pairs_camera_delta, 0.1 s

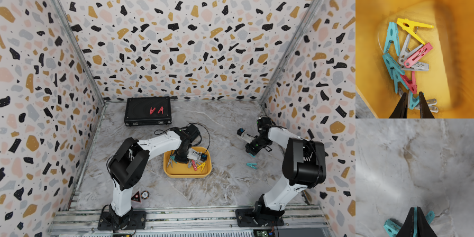R 396 180 952, -13 50 86, 76 -51 41, 4. L 37 210 885, 13 56 82, -27 82 -51, 18. Camera 879, 2 -64 -77

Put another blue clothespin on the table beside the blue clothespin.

R: position x=+1 y=+4 z=+10 rotation rx=+0.2 ry=+0.2 rz=+0.0 grip=-4 | L: position x=+6 y=+13 z=+21 rotation rx=-1.3 ry=+0.0 rz=+0.0 grip=-1
